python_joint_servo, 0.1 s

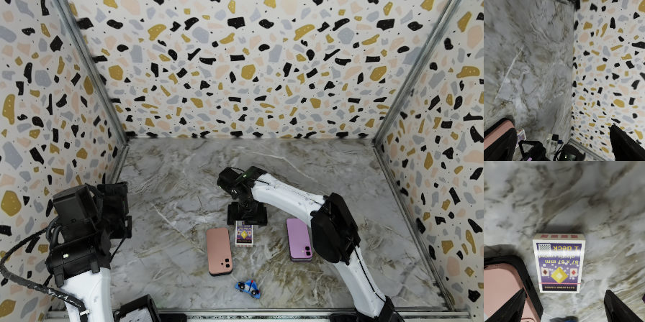R joints 50 131 114 -74 -1 50, 288 32 69, -1 0 -100, -2 -100 0, 77. L joints 24 45 60 -53 18 -76, 234 352 293, 82 0 -57, 57 0 82, 88. Camera -138 62 889, 65 -1 -76, 0 -100 1
right.servo_j([0.870, 2.293, 1.988, -1.284, -0.025, 0.869])
right.gripper.move(0.077)
left.servo_j([0.415, 0.784, 1.044, -0.924, 0.321, -1.323])
left.gripper.move(0.088)

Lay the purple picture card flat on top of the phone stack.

right.servo_j([0.887, 2.321, 1.942, -1.219, -0.026, 0.896])
right.gripper.move(0.076)
left.gripper.move(0.089)
